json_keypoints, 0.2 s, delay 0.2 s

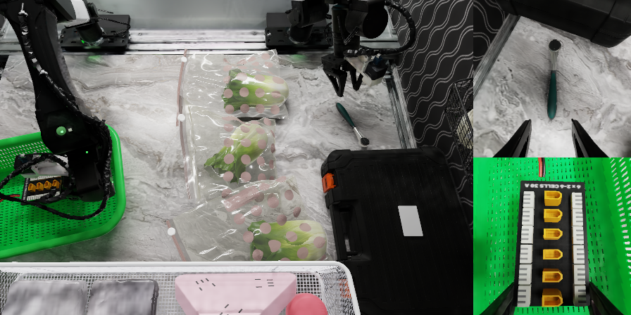R 458 -256 48, 14 -55 -83, -99 -15 -6, 70. L 227 395 85, 51 23 -83, 41 -91 -1, 45. Camera 677 113 716, -38 0 -92, 1 100 0
{"right": {"points": [442.0, -190.4, 147.0, 503.0, -249.1, 50.6, 413.9, -263.1, 45.2]}, "left": {"points": [165.3, 367.1, 184.4, 240.1, 365.5, 85.0, 213.3, 425.0, 85.3]}}

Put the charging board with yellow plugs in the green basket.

{"right": {"points": [438.4, -193.3, 118.4, 472.0, -258.1, 19.9, 422.8, -265.4, 20.5]}, "left": {"points": [165.4, 367.0, 184.5, 240.1, 365.4, 85.1, 213.6, 424.6, 85.4]}}
